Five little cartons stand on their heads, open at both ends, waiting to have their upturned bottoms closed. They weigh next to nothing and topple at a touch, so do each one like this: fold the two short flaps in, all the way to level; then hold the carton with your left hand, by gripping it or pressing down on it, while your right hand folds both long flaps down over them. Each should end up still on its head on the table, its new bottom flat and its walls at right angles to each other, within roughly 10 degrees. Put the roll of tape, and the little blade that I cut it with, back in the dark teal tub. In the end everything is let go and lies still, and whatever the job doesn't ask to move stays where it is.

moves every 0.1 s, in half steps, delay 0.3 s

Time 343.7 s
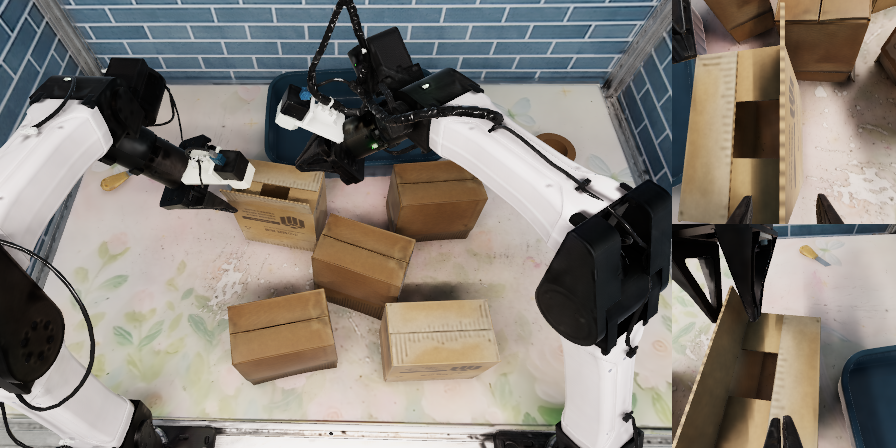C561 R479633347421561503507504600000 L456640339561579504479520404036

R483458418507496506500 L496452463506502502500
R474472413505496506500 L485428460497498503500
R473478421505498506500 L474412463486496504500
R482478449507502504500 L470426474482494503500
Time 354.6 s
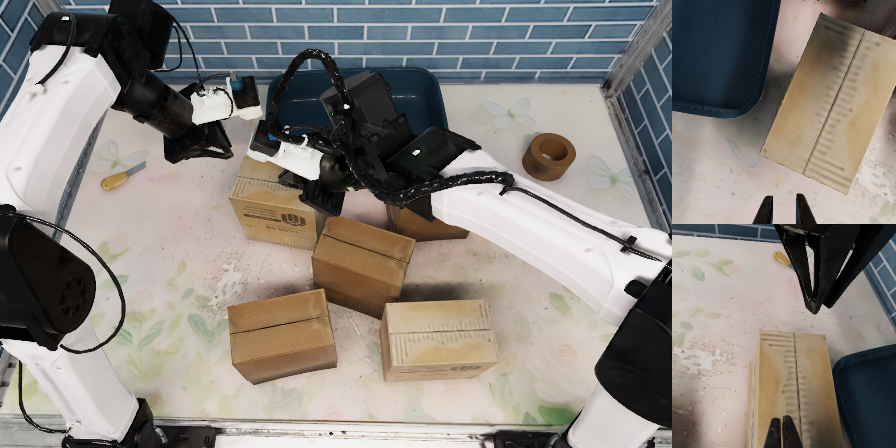C561 R474630339427561530522479595000 L449632357540590517522509403014

R500504500 L352536535502474534509
R502504501 L352548535504472535513
R501504498 L353556540505472533509
R501504498 L356568536504470535513
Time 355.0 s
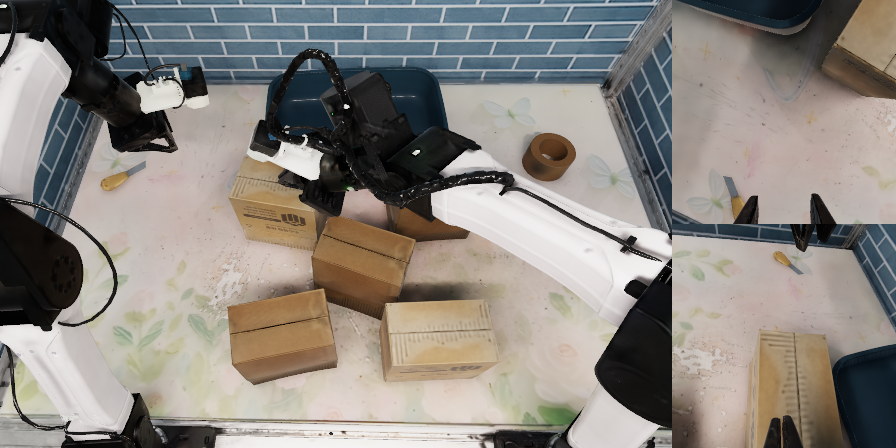C561 R474630339427561530522479595000 L426634362522595522534513407031

L356576534502470534509
L368576530500470534513
L379568527500470534509
L404560519499476525505
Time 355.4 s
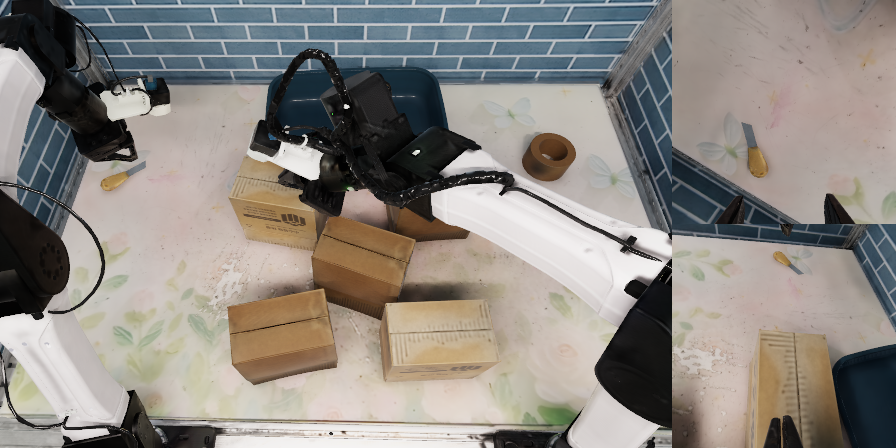C561 R474630339427561530522479595000 L402645367502597523546520414050

L424554511497482516500
L449534504500488508500
L466518500501490504500
L482506499501494502500
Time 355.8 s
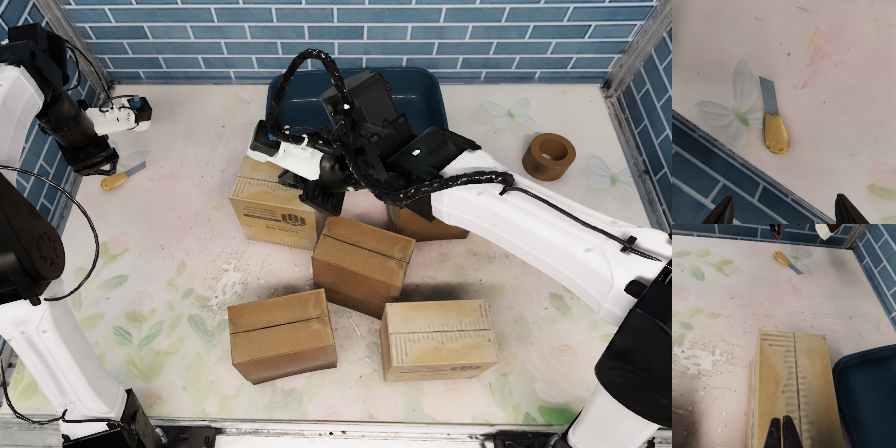C561 R474630339427561530522479595000 L387655370488597521552524418059

L489504501
L490504499
L490504499
L490504497
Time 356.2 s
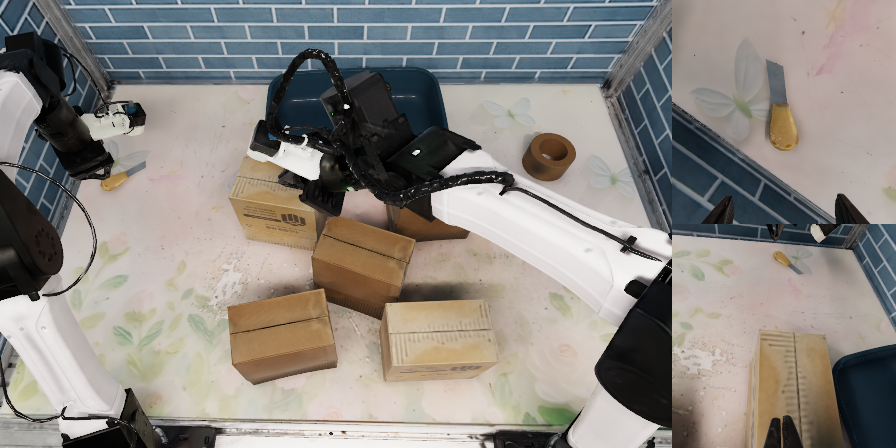C561 R474630339427561530522479595000 L384657370486597520553525419059

L492504498
L494502498
hold
hold
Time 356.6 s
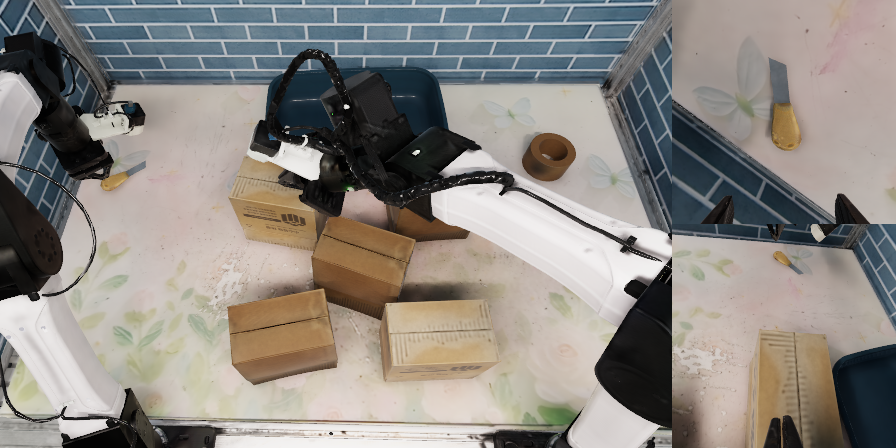C561 R474630339427561530522479595000 L383658370485597520554525420059

hold
L496530505493498496500
L491558508484496489500
L487574515481494486500
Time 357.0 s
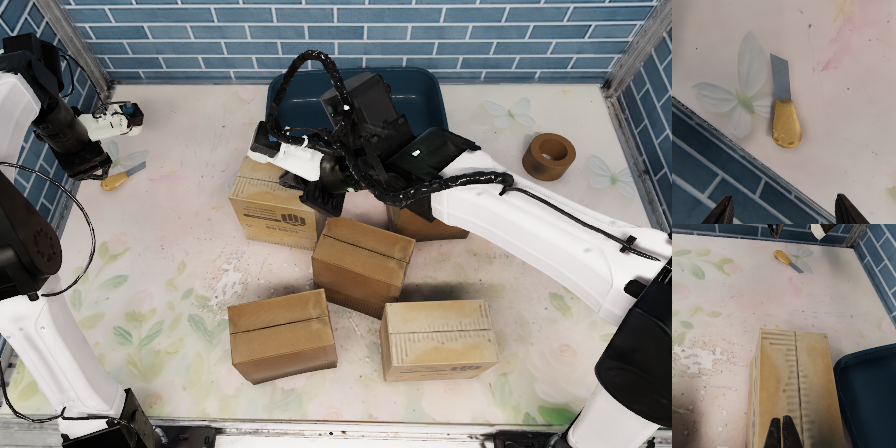C561 R474631339427561530522479595000 L383658370485597520555525420059

L488568513481494486500
L496538505489496488500
L506520502493500489500
L510514501495500488500
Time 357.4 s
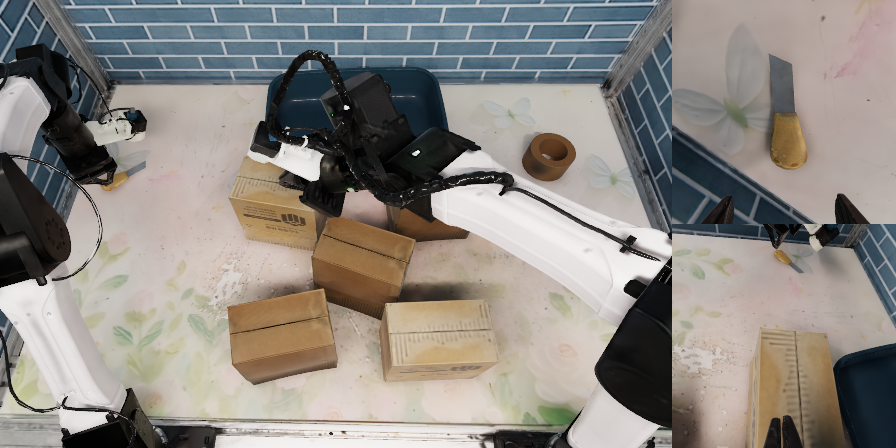C561 R474631339427561530522479595000 L380670373488599512558517420059

L509516505495502488500
L508518502495502490500
L509516498494502492500
L508512500496502493500
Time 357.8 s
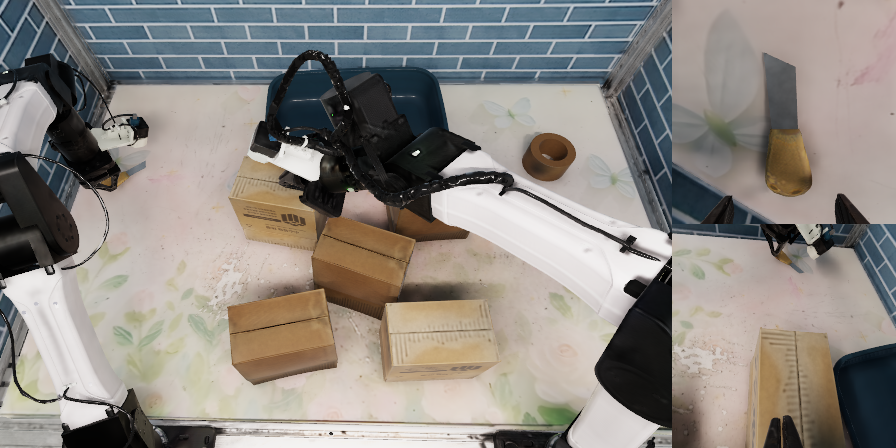C561 R474631339427561530522479595000 L379673374490599509559513420059

L507508504498502493500
L507510504498502493500
L505512504498502493500
L506508502498502493500
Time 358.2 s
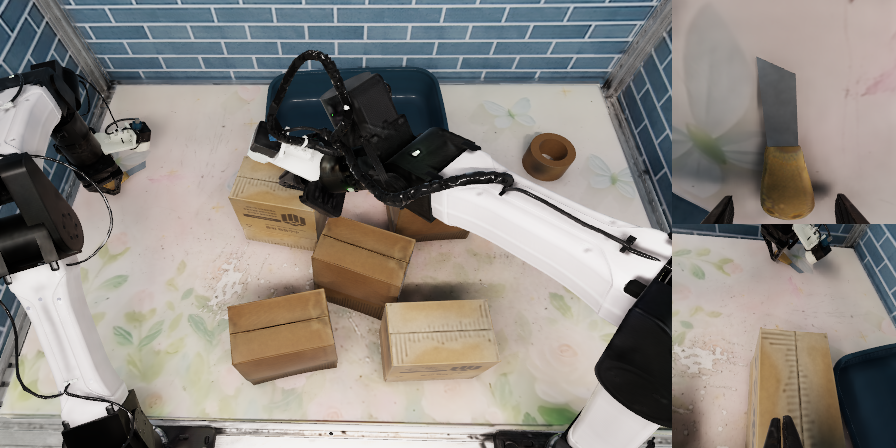C561 R474631339427561530522479595000 L379677374492599506559510420059

L506504500498502493500
L506504500498502493500
L509502498498502493500
L509502498498502493500
